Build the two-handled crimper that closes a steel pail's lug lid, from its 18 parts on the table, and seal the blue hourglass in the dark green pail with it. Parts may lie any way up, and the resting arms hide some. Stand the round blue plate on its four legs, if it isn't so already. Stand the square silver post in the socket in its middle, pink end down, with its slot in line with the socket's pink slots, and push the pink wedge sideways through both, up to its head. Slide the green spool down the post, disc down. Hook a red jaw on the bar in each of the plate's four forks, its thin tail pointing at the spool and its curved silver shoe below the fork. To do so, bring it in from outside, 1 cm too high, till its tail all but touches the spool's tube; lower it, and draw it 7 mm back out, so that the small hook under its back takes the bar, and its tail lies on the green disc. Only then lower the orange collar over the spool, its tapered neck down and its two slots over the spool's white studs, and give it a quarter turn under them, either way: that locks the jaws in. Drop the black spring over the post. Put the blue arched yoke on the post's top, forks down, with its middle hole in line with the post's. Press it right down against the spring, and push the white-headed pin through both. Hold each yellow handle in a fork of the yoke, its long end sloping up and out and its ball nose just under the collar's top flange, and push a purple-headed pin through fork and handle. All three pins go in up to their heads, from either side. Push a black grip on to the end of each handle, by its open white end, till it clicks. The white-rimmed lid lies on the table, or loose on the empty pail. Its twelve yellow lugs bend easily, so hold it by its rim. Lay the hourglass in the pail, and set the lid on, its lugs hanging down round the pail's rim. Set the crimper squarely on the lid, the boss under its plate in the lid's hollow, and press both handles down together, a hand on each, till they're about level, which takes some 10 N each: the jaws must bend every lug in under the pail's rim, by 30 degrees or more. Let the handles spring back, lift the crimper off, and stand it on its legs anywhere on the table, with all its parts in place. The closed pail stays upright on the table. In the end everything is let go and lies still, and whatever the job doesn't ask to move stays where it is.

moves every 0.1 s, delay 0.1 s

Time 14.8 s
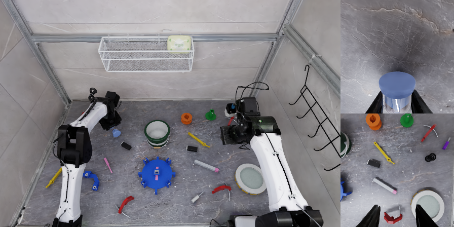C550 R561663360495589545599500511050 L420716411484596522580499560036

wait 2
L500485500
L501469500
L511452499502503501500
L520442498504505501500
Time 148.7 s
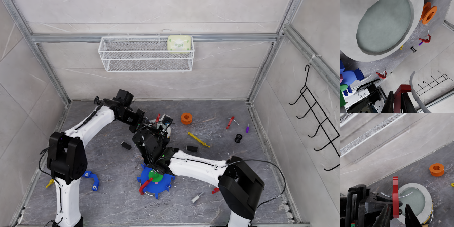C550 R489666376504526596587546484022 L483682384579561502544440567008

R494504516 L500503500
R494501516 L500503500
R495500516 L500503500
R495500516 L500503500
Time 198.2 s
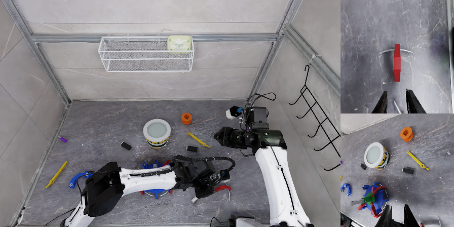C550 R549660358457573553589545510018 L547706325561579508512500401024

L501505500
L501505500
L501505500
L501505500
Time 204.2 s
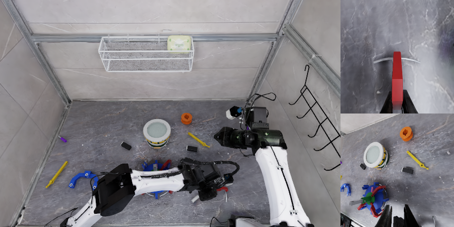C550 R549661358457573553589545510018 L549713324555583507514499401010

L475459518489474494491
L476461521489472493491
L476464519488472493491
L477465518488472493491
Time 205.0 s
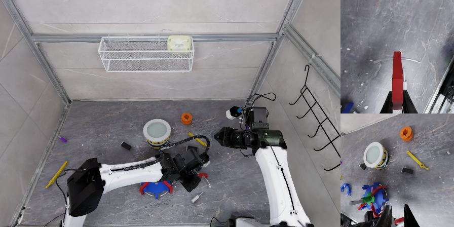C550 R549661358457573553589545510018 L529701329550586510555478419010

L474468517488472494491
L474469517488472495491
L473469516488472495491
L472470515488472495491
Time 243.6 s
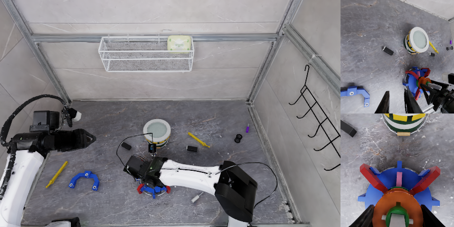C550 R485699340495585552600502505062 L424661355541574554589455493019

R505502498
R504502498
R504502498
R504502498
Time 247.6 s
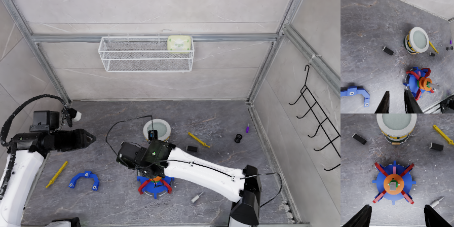C550 R491669334502587549600497502074 L424661355541574554589455493019

R536498522504510506500
R531499524505509508500
R516495519506505509500
R514495521506505509493
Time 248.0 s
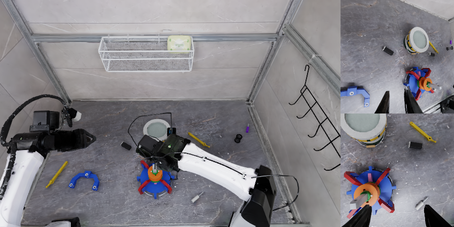C550 R507673339512588546599492490074 L424661355541574554589455493019

R516497522507505509493
R523500525506507509500
R516496521506506509500
R513495522507505510500
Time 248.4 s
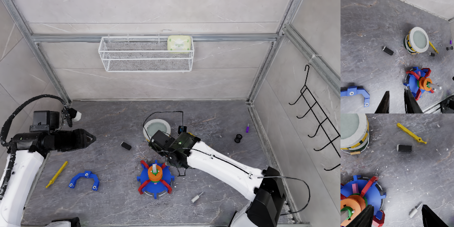C550 R516677344516588545598491483067 L424661355541574554589455493019

R515497523507505510500
R523501526507507509500
R515496523507505509500
R513496523508504509494
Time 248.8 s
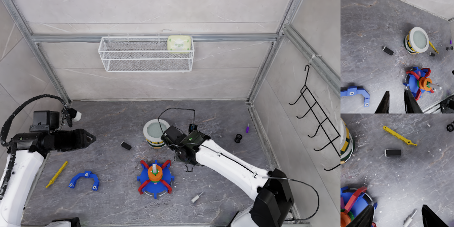C550 R526682349519588543596491475067 L424661355541574554589455493019

R514497525508504509494
R522500528508506508500
R515495525508505508500
R514496525509504508500
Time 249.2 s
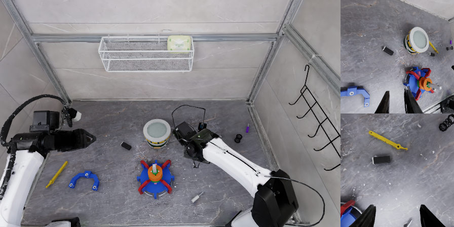C550 R533685353521588542595492469062 L424661355541574554589455493019

R516497527509505508500
R524501529509507507500
R516496526509505507500
R514497527509504506494
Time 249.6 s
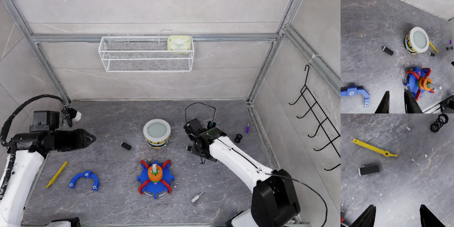C550 R544689359524589540592492461062 L424661355541574554589455493019

R517499530509504506494
R524504533509506505500
R518502528508505504500
R516503529508504504500
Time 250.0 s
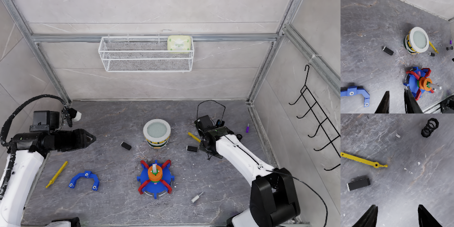C550 R553692363526588539589494454057 L424661355541574554589455493019

R519502531509504504500
R527505534509506504500
R520502529508505504500
R518502530509504503494
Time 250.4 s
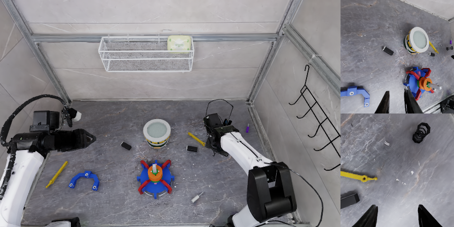C550 R561697368529589536585494448057 L424661355541574554589455493019

R520502532509505503494
R527504536510506503500
R522499532510505503500
R521496535511505503500
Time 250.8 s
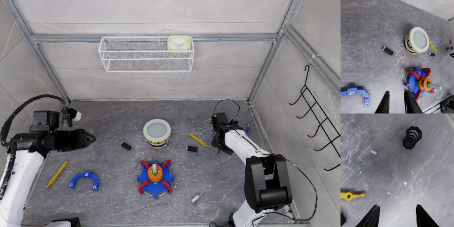C550 R570703372531589532581493442051 L424661355541574554589455493019

R523494539512505502500
R527496542512506502500
R524494538512505502500
R519491535512504501494
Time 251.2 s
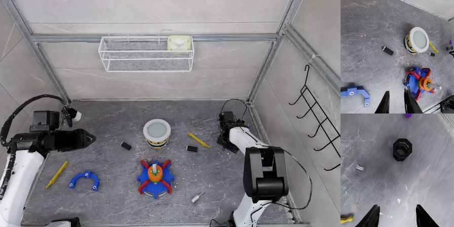C550 R578707377533590530577493437051 L424661355541574554589455493019

R515489535512503501494
R515489534512503501500
R515490532511503501500
R513489529511503501500
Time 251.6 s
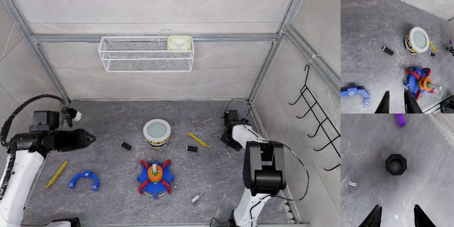C550 R584709380534589529574493434046 L424661355541574554589455493019

R511488528511502501500
R510487527511502501500
R509487527511502501500
R509487527511502500500
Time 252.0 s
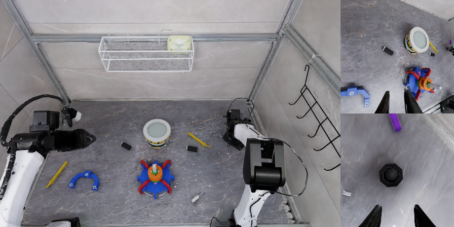C550 R587711382535589528573493432046 L424661355541574554589455493019

R509487527511502500500
R507486525511501500500
R506485524511501500500
R504484522511501500500
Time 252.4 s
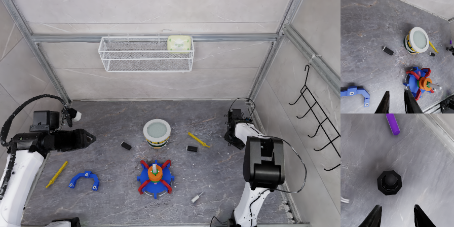C550 R588712383535589528572494431046 L424661355541574554589455493019

R504484522511501500500
R504484522510501500500
R504484522510501500500
R503486520509501501500
R502492513507500501500
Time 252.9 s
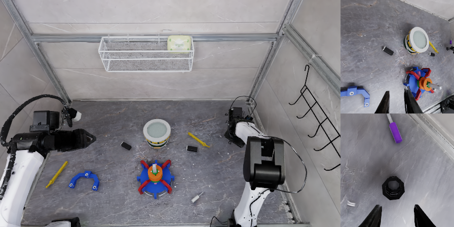C550 R589709387535588532571497430046 L424661355541574554589455493019

R500497506504500501500
R499499502
hold
R499501498
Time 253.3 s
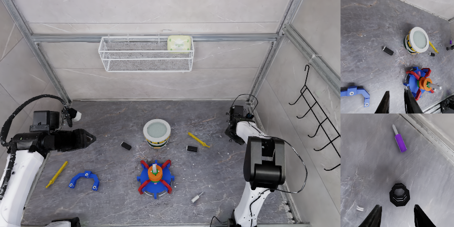C550 R589708390535586537571501430046 L424661355541574554589455493019

R499501497
R499501497
R499501497
R499501497
R500500498
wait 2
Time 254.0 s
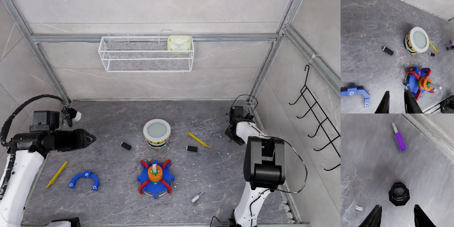C550 R589708389534587536572501430046 L424661355541574554589455493019

hold
R503505502
R506510504
R508514506500501500500
R509517506
R507519506
R506517506
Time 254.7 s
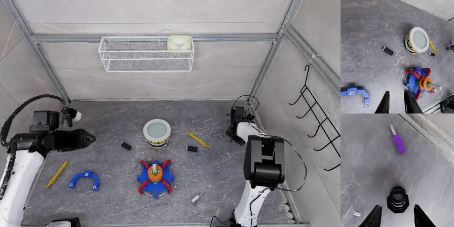C550 R591710390535586536570501429046 L424661355541574554589455493019

R505514506
R505513506
R506513506
R505513505
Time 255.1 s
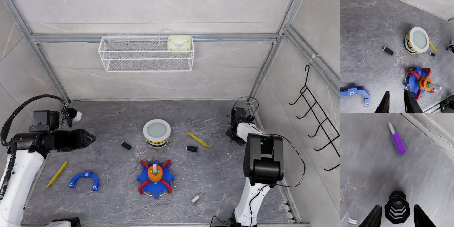C550 R592713391535586536570502429046 L424661355541574554589455493019

R504510504
R503508504
R502507503
R502507503
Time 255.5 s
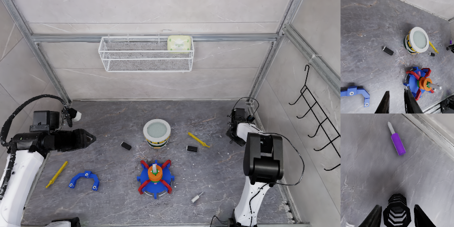C550 R593714392535586536570502429046 L424661355541574554589455493019

R502507503
R502506502
R501501503
R501498503
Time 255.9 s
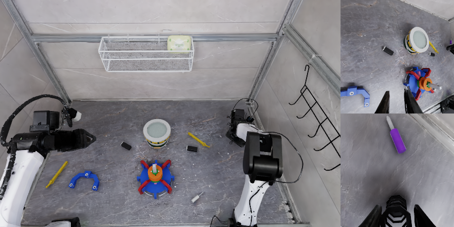C550 R593717392535587535571500429046 L424661355541574554589455493019

R501496504
R500497503
R500498502
hold
